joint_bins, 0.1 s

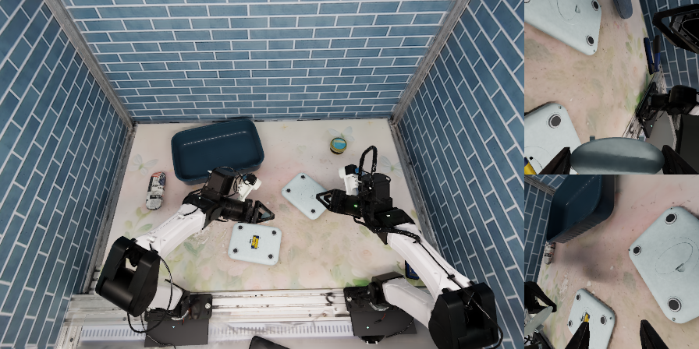R joints 11 61 35 -14 -32 30, 283 -158 159, 53 65 -55, 16 -71 -68, 36. L joints -29 84 49 -18 50 -24, 234 31 149, -3 -85 -52, -37 -47 80, 66. Camera -112 43 980, 51 -1 -86, -4 -100 -1

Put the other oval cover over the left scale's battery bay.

128 134 133 121 135 134 119 127 130 130 120 124 145 172
